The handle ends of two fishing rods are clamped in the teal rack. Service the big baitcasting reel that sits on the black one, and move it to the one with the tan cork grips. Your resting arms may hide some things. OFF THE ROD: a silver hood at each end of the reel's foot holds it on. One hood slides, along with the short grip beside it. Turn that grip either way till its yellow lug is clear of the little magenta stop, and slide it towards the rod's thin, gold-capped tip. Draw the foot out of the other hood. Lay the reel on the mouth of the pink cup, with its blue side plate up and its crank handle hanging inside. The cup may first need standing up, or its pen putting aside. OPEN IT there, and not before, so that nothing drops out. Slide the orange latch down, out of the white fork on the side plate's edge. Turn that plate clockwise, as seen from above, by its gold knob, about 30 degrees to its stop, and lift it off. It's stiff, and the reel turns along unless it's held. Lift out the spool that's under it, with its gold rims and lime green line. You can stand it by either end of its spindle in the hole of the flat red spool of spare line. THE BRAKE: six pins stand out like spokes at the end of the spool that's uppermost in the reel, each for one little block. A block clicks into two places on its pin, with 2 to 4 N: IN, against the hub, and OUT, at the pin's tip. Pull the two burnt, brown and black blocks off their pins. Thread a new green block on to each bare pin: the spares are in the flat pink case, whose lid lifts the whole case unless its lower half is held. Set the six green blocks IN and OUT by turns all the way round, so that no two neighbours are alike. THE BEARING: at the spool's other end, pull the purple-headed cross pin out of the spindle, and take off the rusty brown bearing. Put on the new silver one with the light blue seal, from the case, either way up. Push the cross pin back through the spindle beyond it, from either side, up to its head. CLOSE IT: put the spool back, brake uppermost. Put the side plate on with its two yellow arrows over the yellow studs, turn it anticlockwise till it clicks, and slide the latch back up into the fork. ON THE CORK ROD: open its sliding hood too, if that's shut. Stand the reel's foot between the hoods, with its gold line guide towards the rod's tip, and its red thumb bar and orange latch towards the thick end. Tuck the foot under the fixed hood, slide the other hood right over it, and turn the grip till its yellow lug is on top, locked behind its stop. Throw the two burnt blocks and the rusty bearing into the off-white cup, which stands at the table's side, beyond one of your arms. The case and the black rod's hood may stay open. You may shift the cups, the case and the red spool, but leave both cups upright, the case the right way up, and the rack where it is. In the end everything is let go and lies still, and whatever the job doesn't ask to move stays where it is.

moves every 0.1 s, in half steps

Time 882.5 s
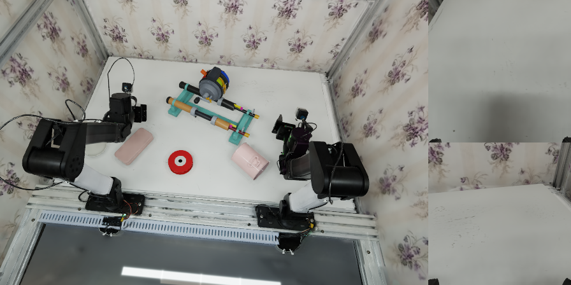C560 R578682382522519596597503477085 L415688400485552584598518507084

R496504484485492491500 L489498491482512498500
R491506471470484481500 L480496480463524495500
R483510451451474469489 L471486471443538493500
R476528438434464460489 L477476466433550490500
R471556424418454460487 L487490449421562489500
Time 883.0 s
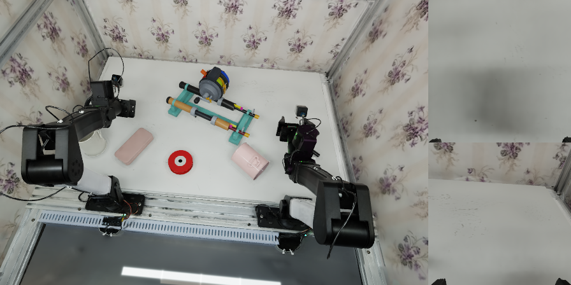C560 R577675377516528595598486488073 L406683400495570571599515492084

R465576411408446463492 L493512428408568487500
R460588395405436471487 L498530412400570485500
R451586384408426481491 L499528404400568481500
R443578369422416499485 L505516405414560482500
R434566358437408516489 L507506409426552483500
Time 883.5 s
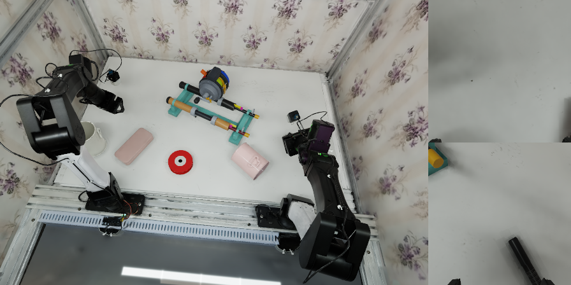C560 R575684361495568573592475530051 L400684393517595525590496457084

R423554349465410535483 L515500422448536485500
R409538350491410551488 L517496442467524487500
R400526375511424555488 L514494458481514490500
R392516402523436556493 L512492477489508493500
R393512450522450542500 L507492487493504495500
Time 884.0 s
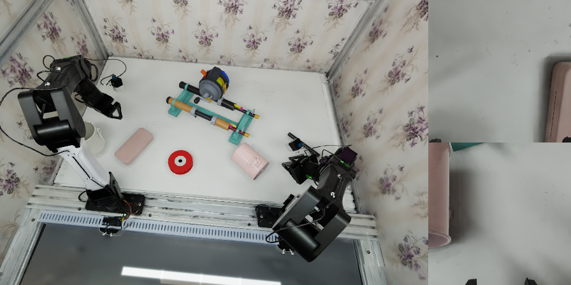C560 R568693339454567559578498563032 L401685386522597507584485448084

R408504487521468528500 L505492491495502494500
R438494504516480517500 L504494496497502494500
R467488507511492513500 L504498496
R484486506505498514500
R482488498501498514500
